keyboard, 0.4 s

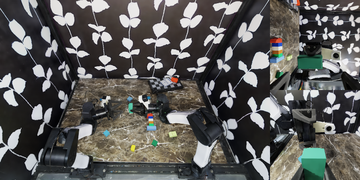R -5 694 430, -100 5 2, 2 5 100, 31. L -79 683 424, 94 1 34, 0 -100 2, 92. Camera 898, 1 77 64, 100 -1 0

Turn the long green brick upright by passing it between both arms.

R> d1 w2 x31 L> x1
